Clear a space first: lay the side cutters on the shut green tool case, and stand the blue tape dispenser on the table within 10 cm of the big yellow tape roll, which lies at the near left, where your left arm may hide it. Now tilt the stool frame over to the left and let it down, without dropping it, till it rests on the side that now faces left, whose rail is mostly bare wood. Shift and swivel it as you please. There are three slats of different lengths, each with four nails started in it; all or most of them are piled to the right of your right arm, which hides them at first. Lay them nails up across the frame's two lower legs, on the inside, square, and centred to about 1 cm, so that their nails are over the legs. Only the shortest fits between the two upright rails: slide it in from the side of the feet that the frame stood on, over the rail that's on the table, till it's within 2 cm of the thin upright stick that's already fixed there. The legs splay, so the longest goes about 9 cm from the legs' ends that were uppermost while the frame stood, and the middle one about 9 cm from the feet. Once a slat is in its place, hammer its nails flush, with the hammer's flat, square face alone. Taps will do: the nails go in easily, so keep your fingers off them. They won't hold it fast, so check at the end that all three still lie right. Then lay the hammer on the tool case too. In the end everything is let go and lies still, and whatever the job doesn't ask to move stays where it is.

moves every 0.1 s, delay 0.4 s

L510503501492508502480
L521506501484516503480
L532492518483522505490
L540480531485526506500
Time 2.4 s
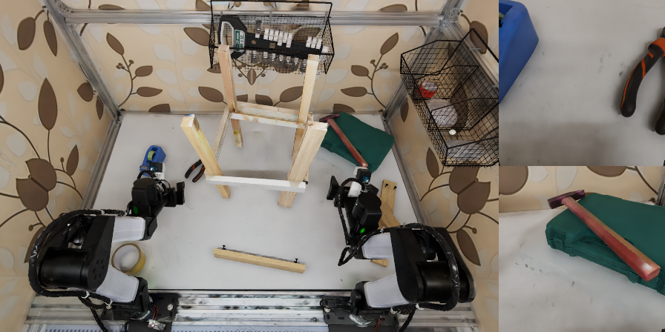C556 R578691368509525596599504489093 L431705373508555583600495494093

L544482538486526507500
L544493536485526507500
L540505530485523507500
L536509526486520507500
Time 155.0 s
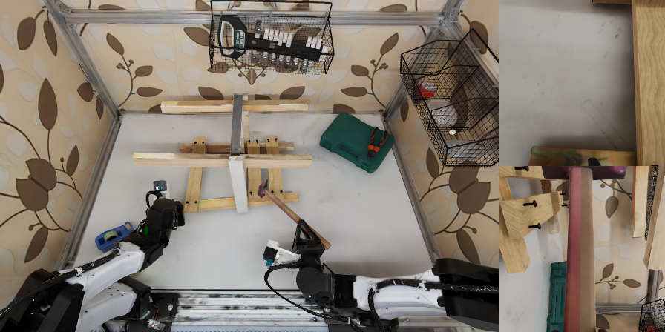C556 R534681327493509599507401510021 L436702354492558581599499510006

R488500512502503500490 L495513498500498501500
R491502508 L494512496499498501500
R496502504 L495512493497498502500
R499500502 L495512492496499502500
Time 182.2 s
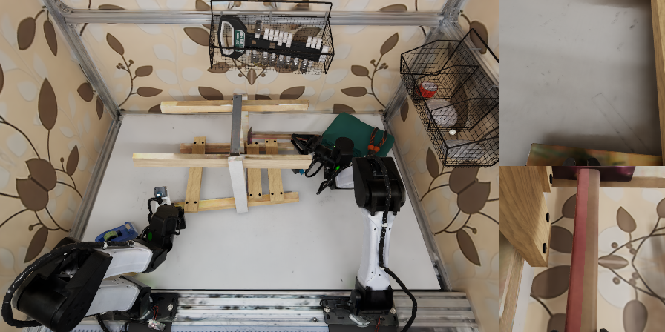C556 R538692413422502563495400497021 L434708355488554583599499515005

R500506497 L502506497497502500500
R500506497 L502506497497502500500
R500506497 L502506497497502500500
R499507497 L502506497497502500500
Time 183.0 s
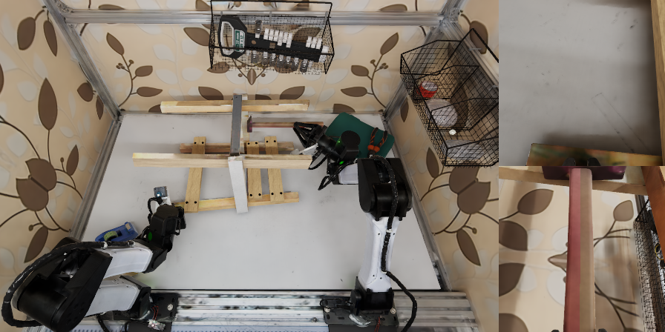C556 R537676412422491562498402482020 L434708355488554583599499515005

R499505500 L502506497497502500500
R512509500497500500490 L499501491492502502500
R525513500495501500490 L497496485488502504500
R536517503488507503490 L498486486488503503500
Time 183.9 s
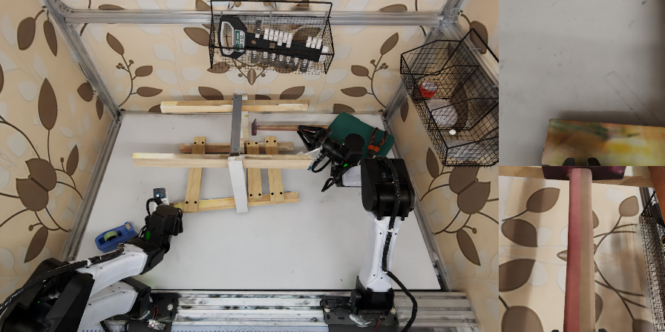C556 R543680411423493564499401488020 L432709348485564575599507514005

R543481506470526524490 L522425488518521485500
R547485503470528526490 L520409489520522486500
R547489499470528529490 L518392490522521487500
R544491496471529530490 L518380489525521487500
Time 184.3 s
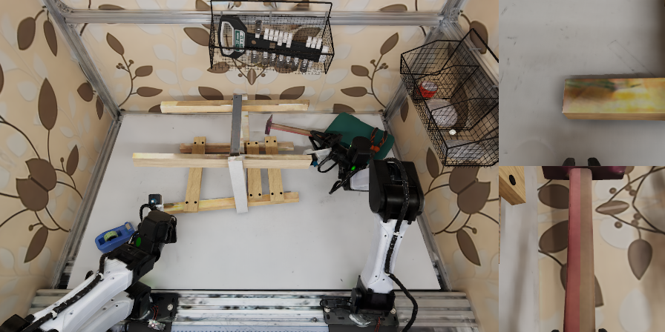C556 R555688413438508578511402519020 L431704340492567574600505506005

R540489492473529530490 L517381485526519490500
R537486490475530530490 L515383482527518492500
R535484488478532530490 L514390482528515494500
R534483487480534529490 L510395484528512495500
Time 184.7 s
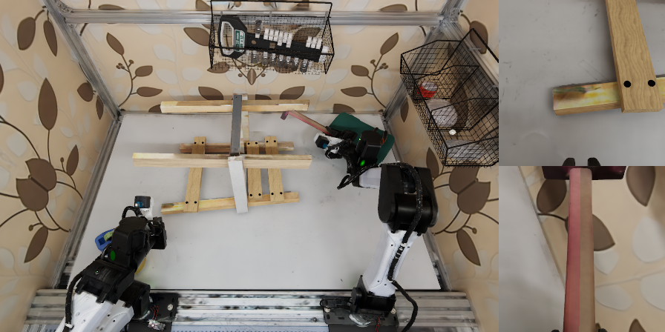C556 R568686415457520588542418539020 L433686334509560579600495492005

R533481486482535528490 L509406487528509496500
R532479485484536526490 L506413491527506496500
R530473487488536524490 L506429496524505497500
R528466490492537521490 L506440500522504497500
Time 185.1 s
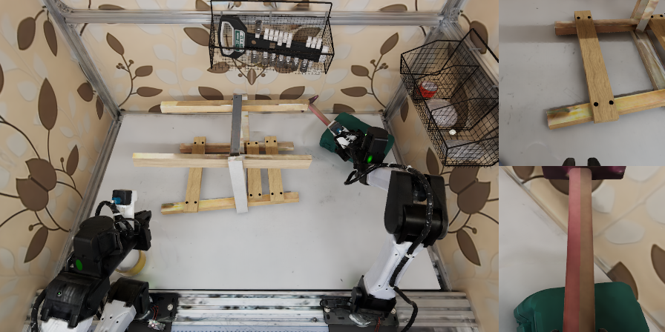C556 R577686412474535590570443542020 L433665328519553583598491483005

R524458497499532516490 L506447502521504497500
R518454503504527512490 L505447503522504496500
R510465507507517507490 L503445504523502496500
R505476508509511504490 L505444504523503496500
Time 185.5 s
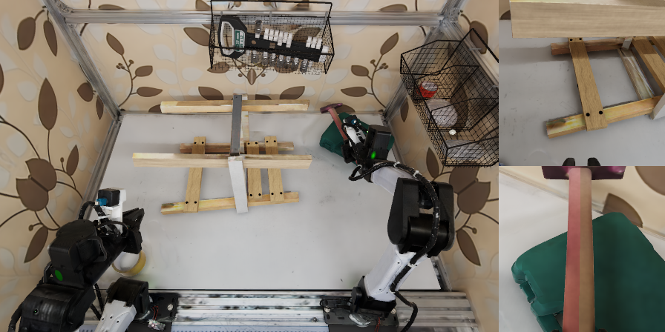C556 R587689406498554584595476518020 L434652324523547585597492478005

R502492507508505501490 L508447504522505497500
R501507506507503499490 L505454505520503496500
R500517504504501498490 L502465506517501497500
R499522504502500498490 L502473506513500497500
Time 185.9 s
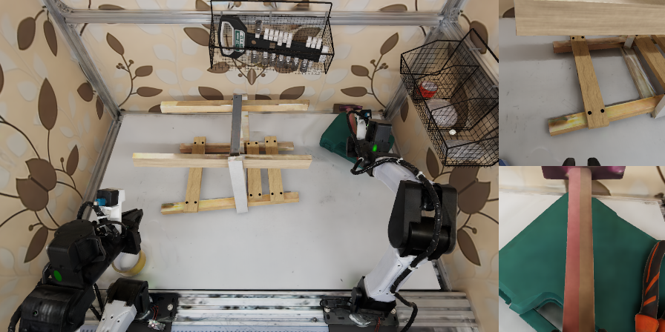C556 R592686405512559580599489493020 L433651323523547586597492479005

R499508505503499498490 L503479505510501498500
R499492509506499497490 L501484505507500499500
R500481512509498496490 L497489505505497499500
R500481511508498496490 L496493504503497499500
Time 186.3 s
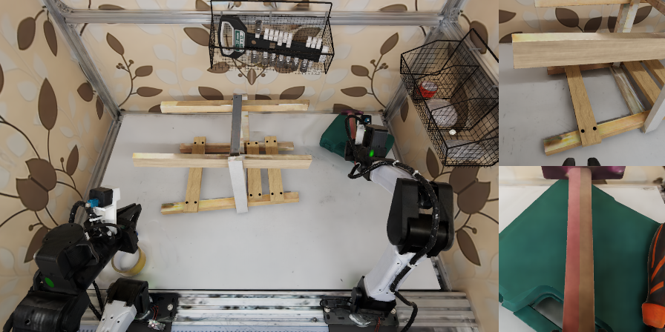C556 R592693404514560578599492489020 L435643323526537589596493475005

R499482510507498497490 L497497502
R499484509506498497490
R499485508506499497490
R499487507505499497490
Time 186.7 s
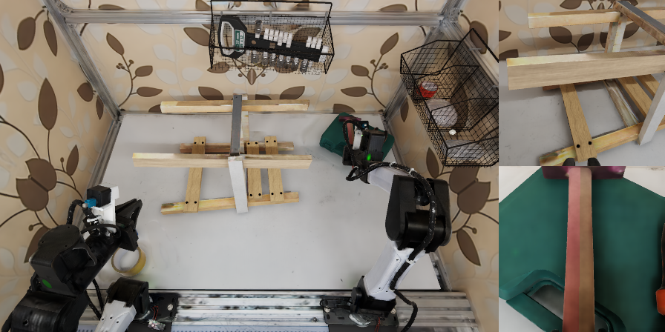C556 R592698403514562577599492489021 L436639324529530591596494471005

R500489505504499498490 L500502500
R501492503 L500502500
R502494501
R501496500 L501502499
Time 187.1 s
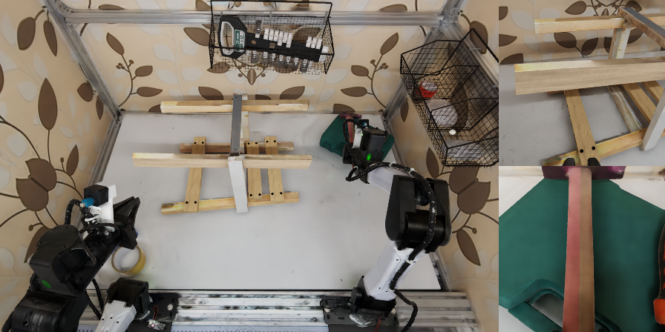C556 R592696404514559579599491489021 L435638325527529592596494473005

R501496500 L503502499
R501496500 L503502499
R501496500 L502502499
R501496500
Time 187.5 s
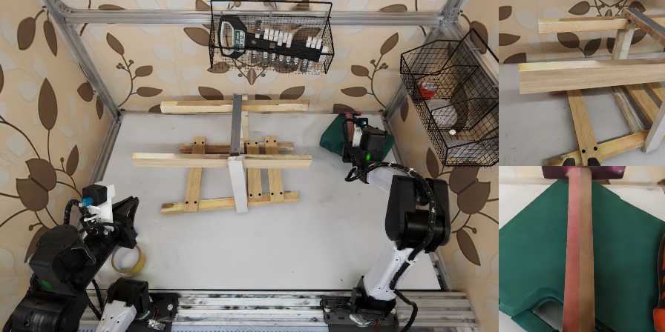C556 R592695405514557581599490490021 L434638325526529592597494475005

R501496500
R501496500
R501496500
R501496500
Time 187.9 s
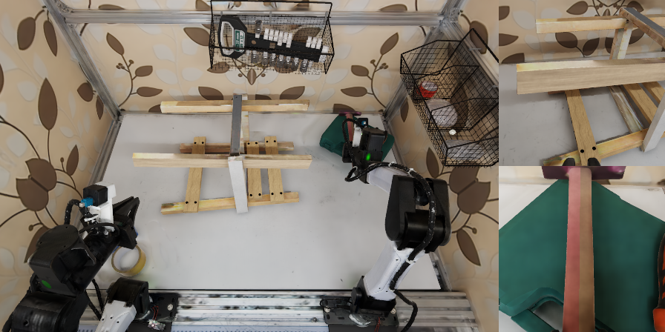C556 R592695405514557581599490490021 L435638325527529592596494474005

R501497500
hold
hold
hold
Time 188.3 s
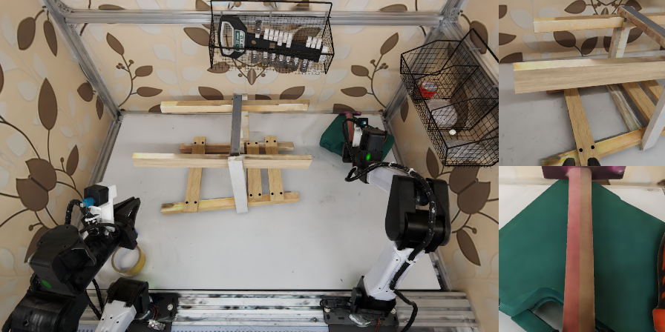C556 R592694405514557581599490490021 L435638324528529592596494473005

hold
R500504502
R500508503502500499490
R500515503
R501522501500500500490
R501532498497500500490
R500540494494500501490
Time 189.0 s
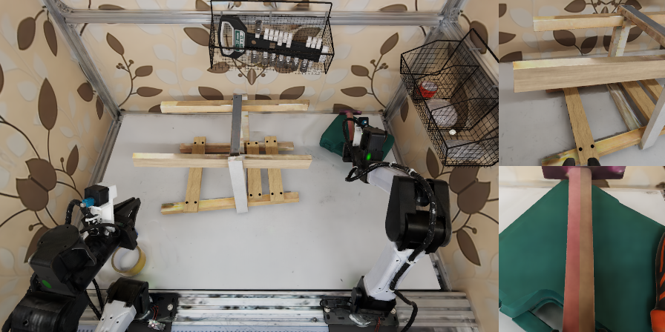C556 R592694405514556581599490490021 L435639324528529592596493473005

R498540493493500501490
R498534493493500501490
R499527495495500500490
R500524496495500500490
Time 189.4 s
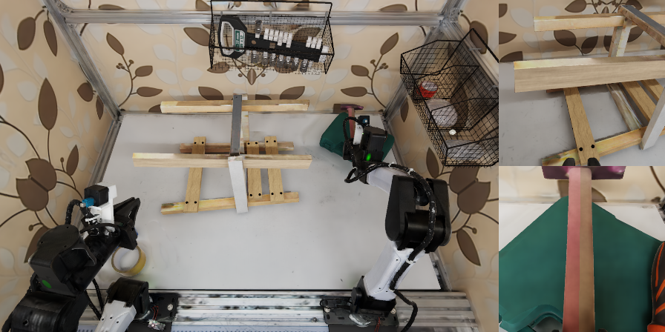C556 R592692407515552584599490489021 L435639324527529592596493473005

R500524496495500500490
R500525495495500500490
R500523495495500500490
R500517495496500500490
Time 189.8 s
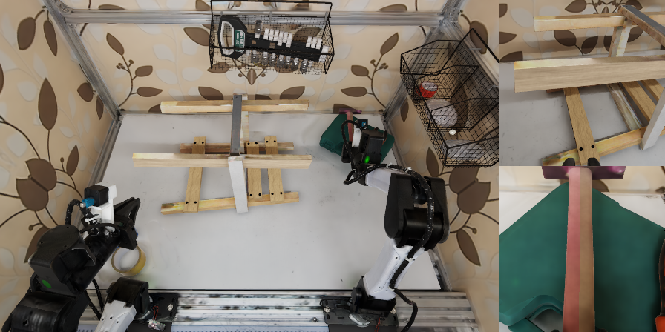C556 R592695407514553583599490489021 L435639324527529592596493473005

R500507498
R500505498
R500505498
R500505498
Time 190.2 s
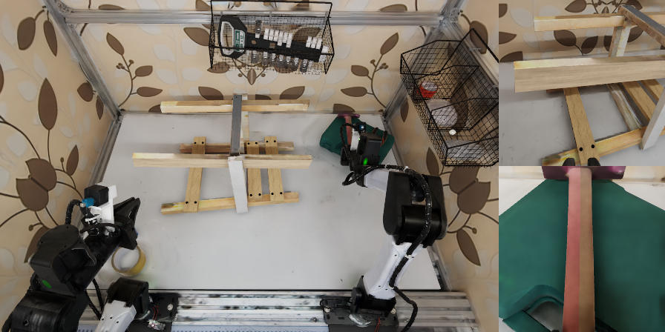C556 R592699406514555582599490490021 L435639324527529592596493473005

R500505498
R500505498
R500505498
R500504498
R500504498
R500505498
R500504498
R500504498498500500522
R500504498498500500522
R500504498498500500519
R499505497
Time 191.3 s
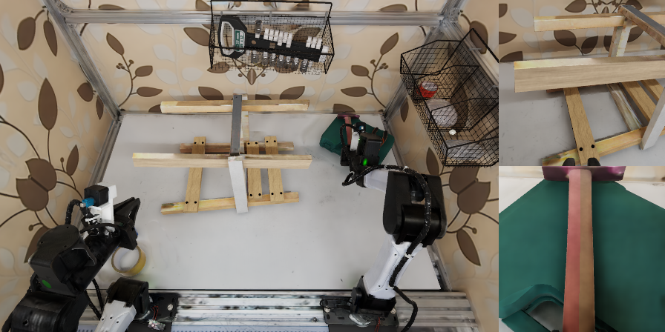C556 R592700406514555582599490490020 L435639324527529592596493473005

R499505497
R499505497
R499505497
R499505497
